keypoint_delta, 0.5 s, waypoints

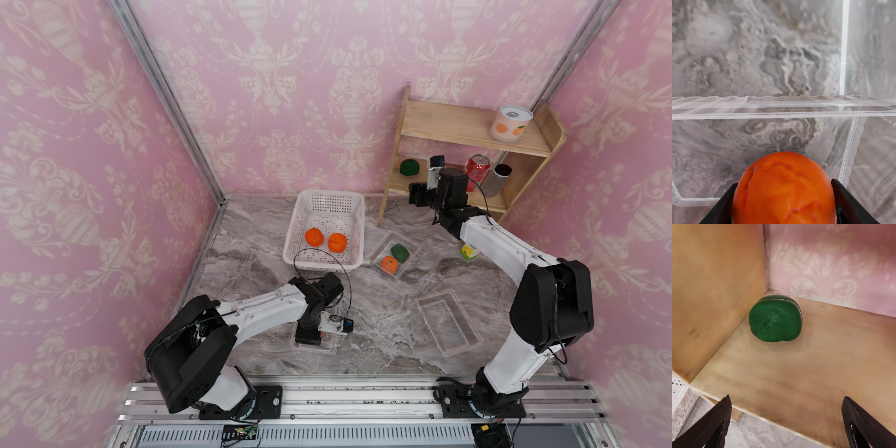R 284 544 603, -5 38 92, 100 -2 6, 81. L -69 769 224, 0 100 0, -12 0 -99, 64. Camera 798, 0 77 63, 100 0 0

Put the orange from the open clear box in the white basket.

R495495476496497502505498502 L500500500501500511499500490
